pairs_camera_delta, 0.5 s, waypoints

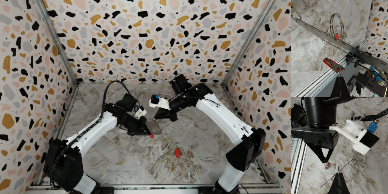R 55 94 735, -71 51 49, -3 -71 70, 2. L 14 174 757, 71 52 47, 70 -42 -58, 2. Camera 875, 2 -64 -77

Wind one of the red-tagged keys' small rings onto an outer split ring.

R: position x=+27 y=+4 z=+10 rotation rx=+0.2 ry=+3.7 rz=+4.3 grip=-2 | L: position x=-11 y=+2 z=+9 rotation rx=+1.4 ry=-3.3 rz=-6.5 grip=-2
